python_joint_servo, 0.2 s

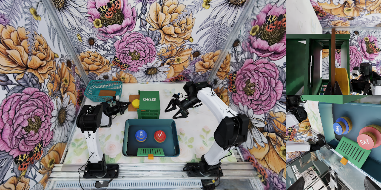R joints 12 99 90 -86 -51 10, 259 -112 236, -21 75 -62, -11 -65 -75, 82. L joints 0 121 42 79 61 -90, 418 156 129, 49 -87 0, 0 -1 100, 5. Camera -133 47 886, 64 1 -77, -1 -100 -2
right.servo_j([0.211, 1.724, 1.570, -1.506, -0.899, 0.181])
right.gripper.move(0.082)
left.servo_j([0.005, 2.113, 0.732, 1.376, 1.066, -1.565])
left.gripper.move(0.005)

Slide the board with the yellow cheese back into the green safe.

left.servo_j([-0.092, 2.130, 0.733, 1.400, 0.962, -1.569])
left.gripper.move(0.000)
